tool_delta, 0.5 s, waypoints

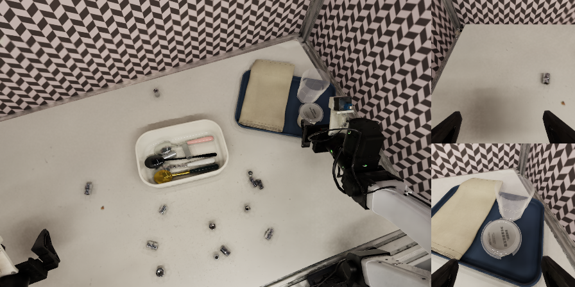R 292 658 350, -11 50 86, 99 1 12, 89. L -421 653 41, -30 48 82, 94 0 34, 90. Camera 766, 1 92 40, 100 -1 0

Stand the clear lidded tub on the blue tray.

R503501500499501500501 L500500500
